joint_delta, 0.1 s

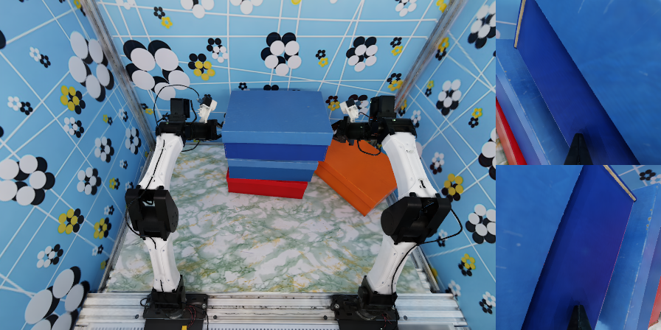R joints -2 114 123 -56 -52 19, 487 -195 333, 46 76 -45, 24 -60 -77, 0. L joints -2 116 118 -42 53 -8, 510 155 315, 44 -81 -40, -53 -59 62, 0. Camera -118 73 885, 63 0 -77, 1 -100 0

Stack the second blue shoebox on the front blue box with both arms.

R537578568538445504500 L474568573564557497500
